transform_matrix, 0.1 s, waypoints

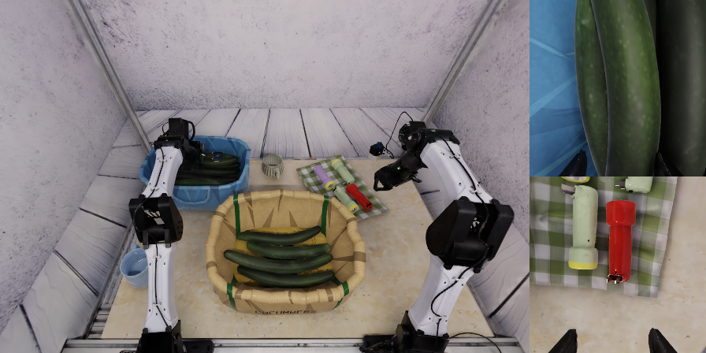R 437 -345 175, 23 11 -97, 42 -91 -1, 48. L 625 301 131, 58 -16 -80, -80 9 -60, 45. Camera -70 61 803, 66 -1 -75, -3 -100 -1
right matrix: 0.877 0.424 0.226 0.437 0.409 -0.906 0.112 -0.345 0.252 -0.006 -0.968 0.175; gripper: 0.048
left matrix: -0.165 -0.796 0.582 0.625 -0.983 0.086 -0.161 0.301 0.078 -0.599 -0.797 0.131; gripper: 0.045

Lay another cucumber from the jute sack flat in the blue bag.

right matrix: 0.880 0.420 0.222 0.438 0.405 -0.908 0.110 -0.345 0.248 -0.007 -0.969 0.175
left matrix: -0.157 -0.811 0.564 0.612 -0.984 0.079 -0.161 0.300 0.086 -0.580 -0.810 0.139; gripper: 0.044
